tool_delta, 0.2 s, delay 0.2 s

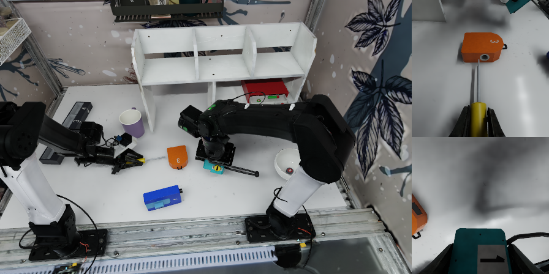R 30 625 435, 8 97 21, 96 -2 -27, 64. L -244 688 480, 85 49 17, 21 -1 -98, 19. Camera 712, 0 76 65, 100 1 0

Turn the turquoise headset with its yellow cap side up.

R472492505503447497459 L500500500500500500481
